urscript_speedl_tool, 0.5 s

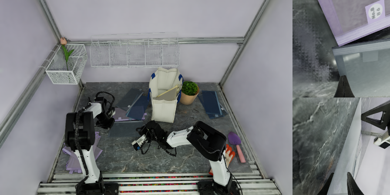R -44 864 428, -68 55 49, -45 -84 31, 23. L -237 885 457, 14 99 -2, 96 -13 -26, 0. Camera 900, 0 78 63, 100 0 0

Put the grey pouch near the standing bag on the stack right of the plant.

speedl(in_tool([0.000, 0.075, -0.028, -0.25, 0.00, 0.00]), a=5) # right
rq_move(255) # right
speedl(in_tool([-0.003, -0.045, -0.154, 0.01, -0.01, 0.00]), a=5) # left
rq_move(255) # left
